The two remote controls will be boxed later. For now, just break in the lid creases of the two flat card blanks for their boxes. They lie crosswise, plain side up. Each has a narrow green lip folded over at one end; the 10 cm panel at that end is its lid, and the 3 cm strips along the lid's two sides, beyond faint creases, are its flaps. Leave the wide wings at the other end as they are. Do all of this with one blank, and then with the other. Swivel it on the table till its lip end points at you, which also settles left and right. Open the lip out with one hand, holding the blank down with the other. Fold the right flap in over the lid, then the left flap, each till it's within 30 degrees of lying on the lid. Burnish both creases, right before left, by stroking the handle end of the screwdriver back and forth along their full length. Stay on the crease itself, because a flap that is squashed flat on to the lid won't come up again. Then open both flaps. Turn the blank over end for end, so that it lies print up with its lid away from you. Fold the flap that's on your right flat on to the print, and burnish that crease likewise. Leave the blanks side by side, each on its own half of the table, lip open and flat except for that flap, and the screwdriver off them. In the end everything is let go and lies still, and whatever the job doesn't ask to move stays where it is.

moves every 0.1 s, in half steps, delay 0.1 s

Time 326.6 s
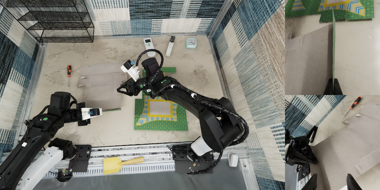C568 R478659321406535499521557580049 L452676297566569530514528405003

R538418450599452565522 L494400490512504507499
R540432448595454562514 L495388482512508507499
R540446452584460554519 L491380474512510507499
R540456456574466547512 L487380469510512506499
R529476477553482532512 L488376463512516505499
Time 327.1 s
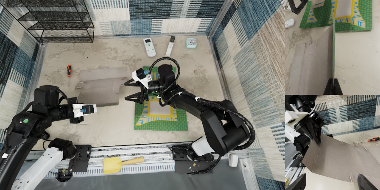C568 R486651314401506484485513598082 L451652297565567536512538408003

R522496497533496522506 L490372458514520503499
R485498487516514511500 L496374460514522499499
R451498474504524502500 L500380464514526497499
R411496470498528500500 L497398482510524494499
R389490479498528500500 L496410496508524494499
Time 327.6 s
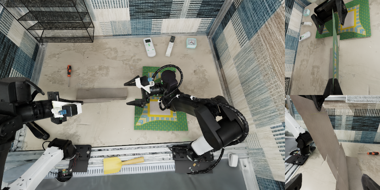C568 R481651308401501483483500599087 L448625293567563540506550413002

R388494491494528500500 L496432510504520494499
R388496501490526500500 L495442518502518494499
R419490482474524499500 L495458522502514494499
R450480460462520498500 L495464524502512494499
R481468441448516500500 L499476526500510496499
